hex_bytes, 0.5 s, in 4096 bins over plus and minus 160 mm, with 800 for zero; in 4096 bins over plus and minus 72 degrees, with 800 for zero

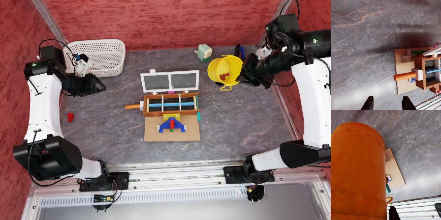R 242 505 399, -31 89 32, 81 43 -40, 5. L -271 589 428, 42 82 39, 90 -42 -8, 33. Camera 831, -2 87 49, 100 2 0

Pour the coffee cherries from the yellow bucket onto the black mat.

7F27F88017FF7FD800FFF8008008008008008009FD
